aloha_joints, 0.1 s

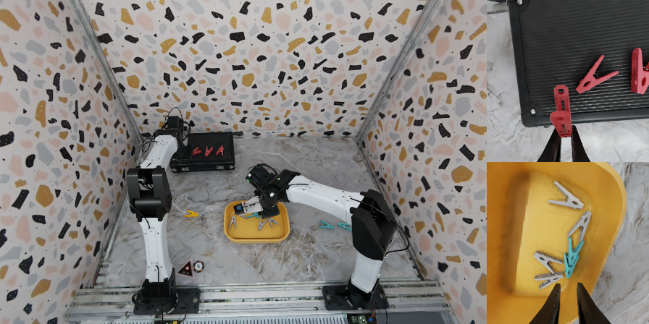R joints 47 107 84 -51 1 -59, 279 -6 100, 18 17 -97, 94 26 23, 18. L joints 0 128 113 -51 -2 4, 532 313 104, 41 3 -91, -3 -100 -4, 12. Camera -134 80 879, 64 -3 -77, -2 -100 2
[-0.004, 2.239, 1.975, -0.887, -0.036, 0.066, 0.13, 0.820, 1.874, 1.457, -0.898, 0.022, -1.036, 0.19]

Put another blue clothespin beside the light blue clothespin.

[0.019, 2.259, 2.030, -0.854, -0.017, 0.095, 0.08, 0.836, 1.906, 1.465, -0.873, -0.001, -1.013, 0.19]
